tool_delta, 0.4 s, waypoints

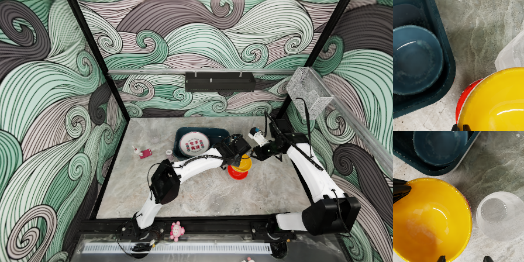R 289 678 424, -31 90 32, 85 10 51, 31. L 181 733 435, 26 83 49, 92 -6 -38, 6. Camera 884, 0 76 65, 100 0 0

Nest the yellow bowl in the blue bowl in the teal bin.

R501508498495502501501 L501500498500500500494
